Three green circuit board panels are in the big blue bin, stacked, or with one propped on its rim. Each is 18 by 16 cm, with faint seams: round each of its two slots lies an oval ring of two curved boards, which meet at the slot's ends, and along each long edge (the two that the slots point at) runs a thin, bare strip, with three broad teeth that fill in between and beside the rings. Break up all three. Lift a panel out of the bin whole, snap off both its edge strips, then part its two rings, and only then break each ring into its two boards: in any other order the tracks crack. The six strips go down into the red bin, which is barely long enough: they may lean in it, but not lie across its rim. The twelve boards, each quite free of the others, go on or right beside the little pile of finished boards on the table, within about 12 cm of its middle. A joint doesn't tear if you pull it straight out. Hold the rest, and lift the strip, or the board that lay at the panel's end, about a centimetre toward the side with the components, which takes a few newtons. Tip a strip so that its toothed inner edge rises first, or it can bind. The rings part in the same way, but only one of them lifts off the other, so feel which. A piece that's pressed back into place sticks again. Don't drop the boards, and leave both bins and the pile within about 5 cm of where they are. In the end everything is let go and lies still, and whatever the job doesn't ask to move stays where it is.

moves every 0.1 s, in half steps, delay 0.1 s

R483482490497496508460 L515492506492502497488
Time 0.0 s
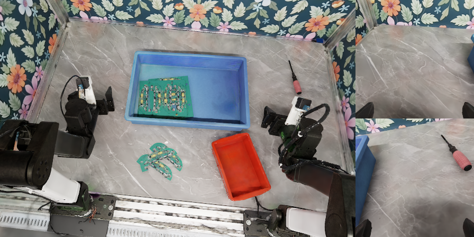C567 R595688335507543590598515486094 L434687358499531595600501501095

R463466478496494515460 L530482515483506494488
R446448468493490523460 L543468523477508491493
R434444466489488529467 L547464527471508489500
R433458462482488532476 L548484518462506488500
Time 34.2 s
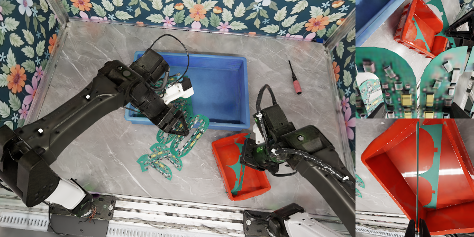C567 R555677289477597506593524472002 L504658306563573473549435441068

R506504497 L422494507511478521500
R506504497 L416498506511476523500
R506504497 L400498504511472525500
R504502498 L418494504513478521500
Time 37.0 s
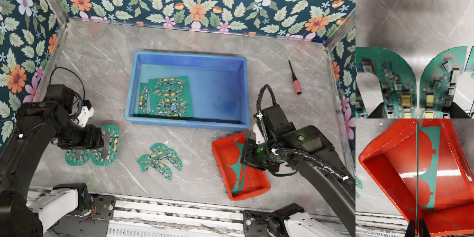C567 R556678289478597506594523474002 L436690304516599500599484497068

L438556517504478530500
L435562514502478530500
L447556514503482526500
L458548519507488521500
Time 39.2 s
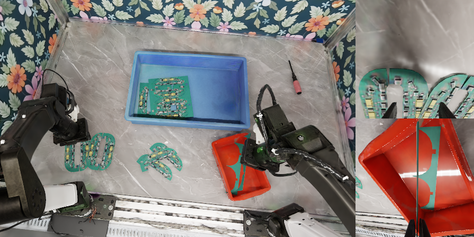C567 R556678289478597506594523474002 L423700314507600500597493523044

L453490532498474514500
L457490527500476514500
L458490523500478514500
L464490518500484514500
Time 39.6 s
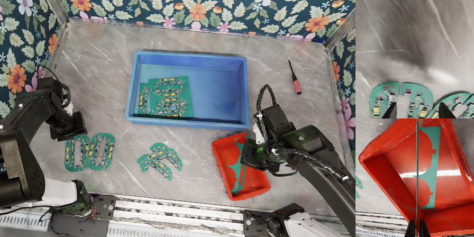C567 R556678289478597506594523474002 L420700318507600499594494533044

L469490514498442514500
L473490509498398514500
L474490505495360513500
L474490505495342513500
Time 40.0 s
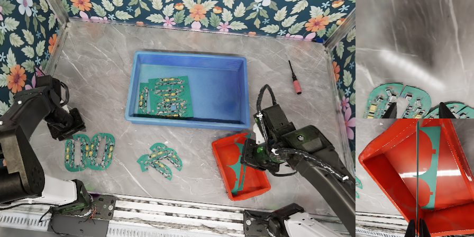C567 R556678289478597506594523474002 L419701320507600499578496563044

L474490505495332513500
L474490505495328513500
L474490505495372513500
L474490505498418514500
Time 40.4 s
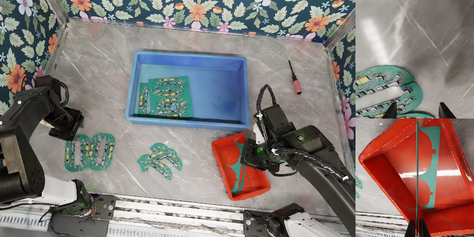C567 R556678289478597506594523474002 L418701320506600499515500599044

L476496505500456514500
L476502505500476514500
L476508505500486514500
L476512501497490512500
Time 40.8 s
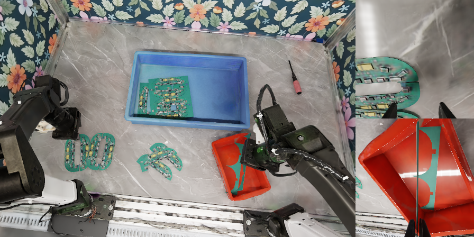C567 R556678289478597506594523474002 L417701321506600500499500600044

L478510499497492512500
L479506494497494512500
L479504494497494512500
L479502492497494512500
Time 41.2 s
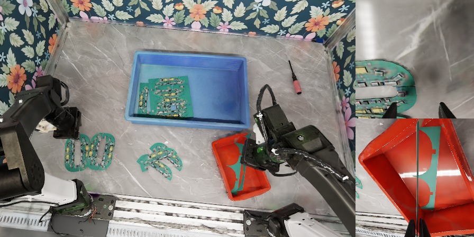C567 R556678289478597506594523474002 L417702322506600500498500600044

L479500492497494512500
L479500492495494513500
L481500492497496512500
L483498494497496510500
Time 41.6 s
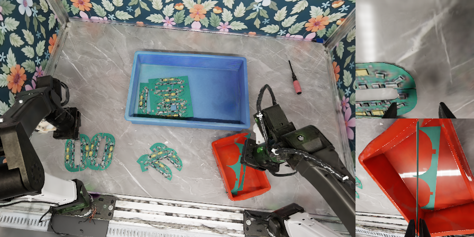C567 R556678289478597506594523474002 L416702321503600500496501600044

L489498495499498506500
L494498499
hold
hold
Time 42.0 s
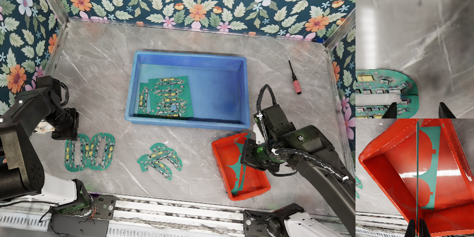C567 R556678289478597506594523474002 L414703321500600499495501600044

hold
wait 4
R500510500 L513486494500508498500
R502520500 L525474487500514498500
R500536502500502498499 L551476472500528498500
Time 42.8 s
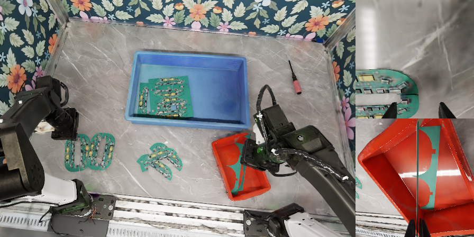C567 R556679288478597506594523473002 L415701320500600499496501600044

R499546506 L572486461498540498500
R497536508 L564498460496536498500
R495542513 L562504459494536499500
R494548515 L566504460496538498500
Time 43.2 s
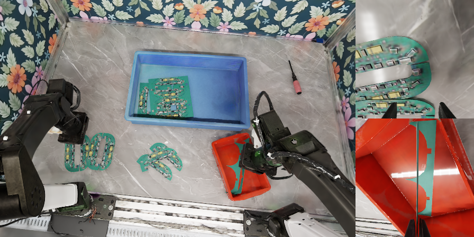C567 R556685287478597505593522472002 L425699315500600500513500599044

R495544511 L556502465496534498500
R491540511 L558500465498536500500
R488530514 L554500465498534500500
R488530514 L554502463496534500500
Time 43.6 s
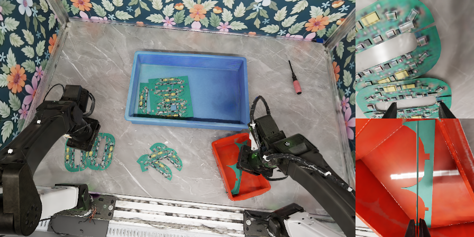C567 R556692288478597505593522472002 L435699310500600501533499594044

R489526511 L547502468496528500500
R491520509 L537502473496522500500
R493516507 L531502476496518500500
R495514507 L526502479496514500500
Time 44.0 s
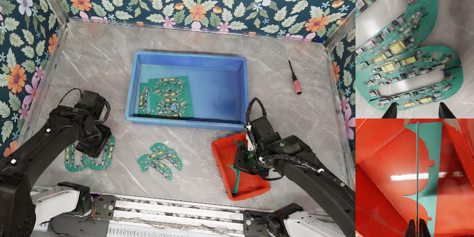C567 R555695289478597506593523472002 L442699306500600500547500588044

R496512504 L520502482496510500500
R496510502 L512502486496506500500
R498508500 L507502489498548500500
R498508500 L503502494498592500500
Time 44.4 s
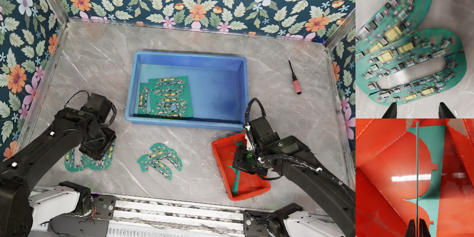C567 R554695289478597507593523472002 L444699305500600500552500585044

R500508498 L503502494498630502500
R500508498 L504502496498652502500
R500506498 L504502496498662502500
L502502496498666502500
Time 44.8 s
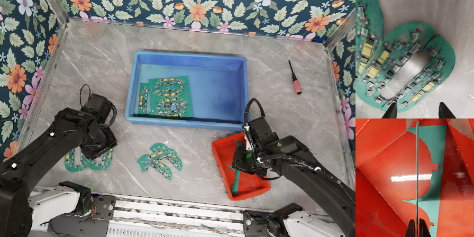C567 R554696289478597506593522472002 L445699304500600500592500538044

L502502496498624502500
L502502496498580500500
L504508496498542500500
L504514498498524500500
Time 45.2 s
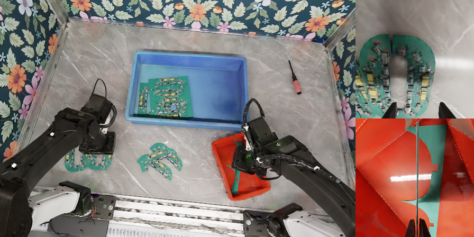C567 R554696289479598506593522472002 L445699303500600499600500492044

L504518498498514500500
L504520504500510500500
R500500500500500500517 L507516505502508500500
R500500500500500500517 L507512507502506500500
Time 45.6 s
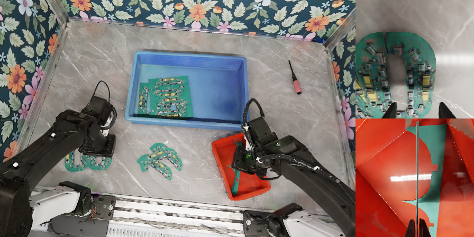C567 R554696289479598506593522472005 L444701302500600498599500488044

R500500500500500500513 L507508507502506500500
L507506507
L507506505
L507506505
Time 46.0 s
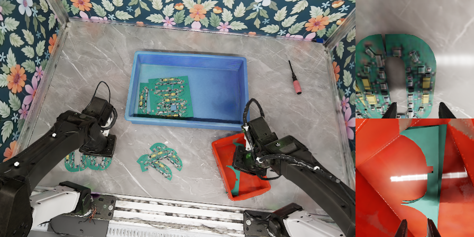C567 R554696289479598506593522472017 L445702302500600499599500487044

L504506504
L502504504
hold
hold
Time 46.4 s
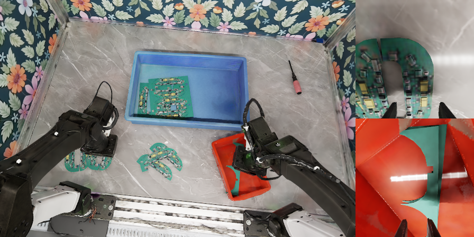C567 R554696289479598506593522472017 L445702303500600499599500486044

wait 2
R506488499
R510476497
R522450495 L502508498
R532422494 L502518498500498500500
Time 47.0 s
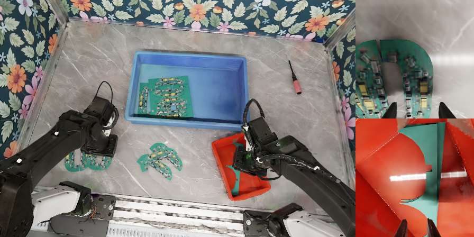C567 R555695288479598505594521472017 L445702303500600499599500485044

R528424499504498500500 L502518500
R541432491499496494500 L502516502
R558442481492494487500 L503510506
R572440479490496483500 L503510506
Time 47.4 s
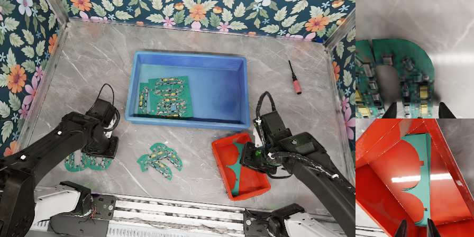C567 R561685289481598507593521470017 L445705302499600498599500484044

R578438481492494481500 L500512504
R584442478491492479500 L500512504
R588444476491490477500 L500512502
R566458478492490483500 L500512500
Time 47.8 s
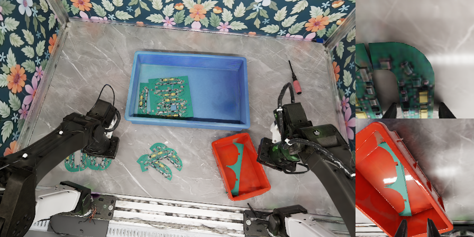C567 R573677289490599505594511468017 L445706302500600499599500484044

R562458479492490483500 L500512500
R564460478490490483500 L500512500
R554464484492492485500 L500512500
R533474486495492491500 L500512500500496500481
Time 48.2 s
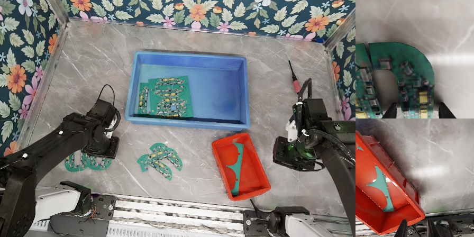C567 R582672288498600502595503469017 L445706302500600499599500484044

R514486486495492495500 L500512500500496500481
R507488489496494498500 L498506498498496500489
R505488493 L498506498498496500493
R505488495 L498506496498496500493
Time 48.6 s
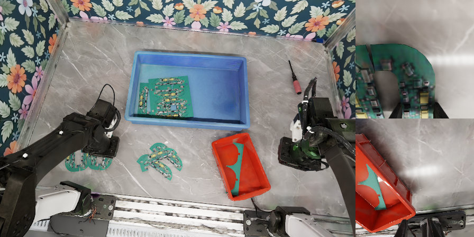C567 R583672287500600500596500472017 L446706303500600499599500484033

R505488495 L498506498498496500493
R504488498 L498498498
R502494496 L498490500
R500496498 L498474500
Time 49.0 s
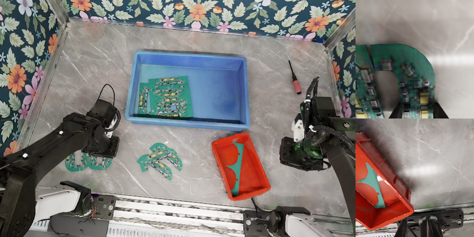C567 R584670286500600500596500472017 L446706303500600499599500484033

L500462500
L500462504
L501460506
L500462504
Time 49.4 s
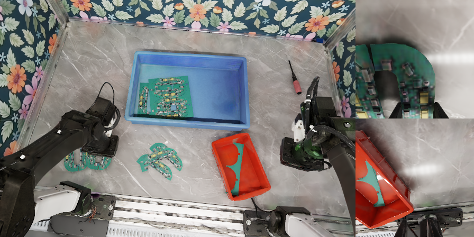C567 R584670286500600500596500473017 L446703303499600498599500484033

L500462504
L501464506
L500470504
L500472504
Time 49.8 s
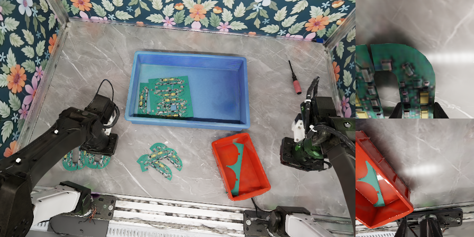C567 R584670286500600500596500473017 L446700303499600497599501484033

L501470506
L501466508504496498490
L501470508506496497490
L501476506
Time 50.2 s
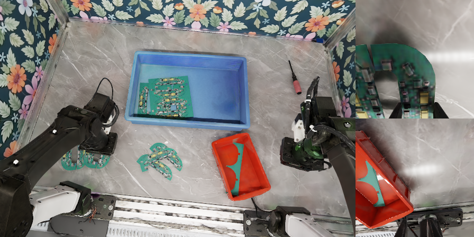C567 R584670286500600500596500473017 L446698303499600497599501484033

L500482504
L501484506
L503484506
L503486508
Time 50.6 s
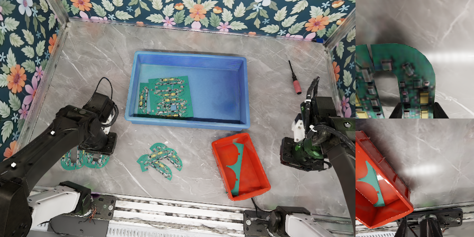C567 R584670286500600500596500473018 L446697303499600498599500484033

L501490506
L500496502
hold
hold
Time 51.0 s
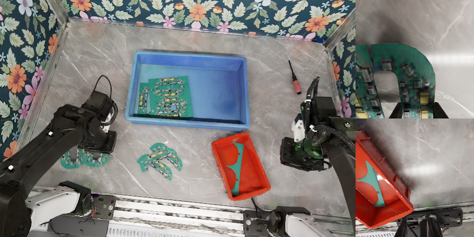C567 R584670286500600500596500473017 L446695303500600499599500485033

hold
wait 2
L491500507500490500490
L480502514500482500490
L463502525500468500490
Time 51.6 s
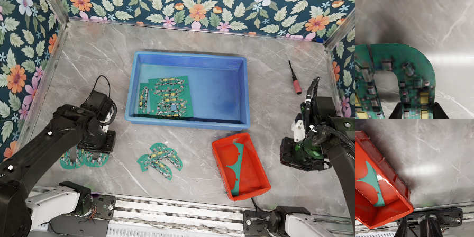C567 R584670286500600500596500473018 L444695304500600499600500490033

L453504532498460500490
L450508534498456502490
L450510536498454502490
L450510538500454502490
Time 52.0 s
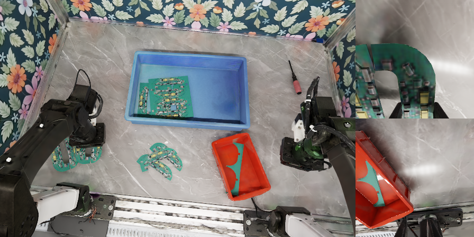C567 R584670286500600500596500473018 L436695309500600498599501514033

L446508541500452502490
L444508541500452502490
L444510541500452502490
L446512541500454502490
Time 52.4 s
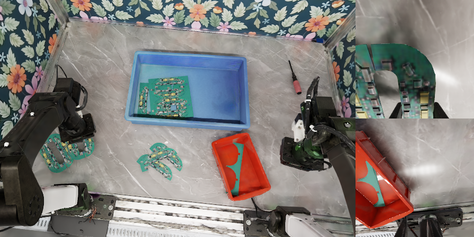C567 R584670286500600500596500473018 L427696315500600498591501540033

L446512539500454504490
L458518533500462504490
L465524526500468504490
L478534517500480502490
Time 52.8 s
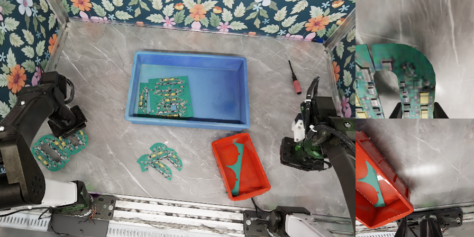C567 R584670286500600500596500473018 L419697320500600498581501559033

L487540510498488502490
L493540507
L498542500
L499542492
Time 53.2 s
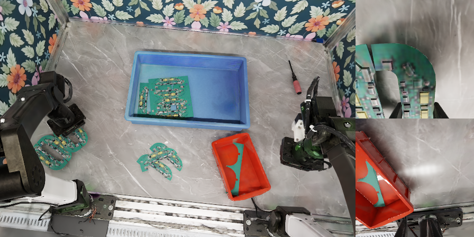C567 R584670286500600500596500473018 L418700323499600499577501564033

L499540490
L499536490
L499532492
L499526490
